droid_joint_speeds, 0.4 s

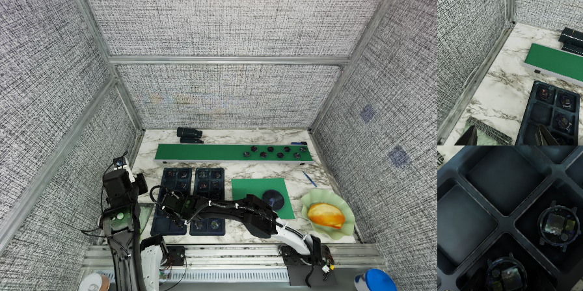R joints 75 144 121 -40 16 27, 193 253 20, 37 35 -86, 70 -71 1, 43. L joints 20 37 51 -47 -2 -1, 220 393 267, 78 32 -54, 38 -93 0, 52. Camera -131 69 885, 64 -1 -77, -1 -100 1

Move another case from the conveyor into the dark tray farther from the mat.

[-0.06, -0.28, -0.06, -0.21, -0.04, -0.09, 0.43, 0.00, 0.00, 0.00, 0.00, 0.00, 0.00, 0.44]
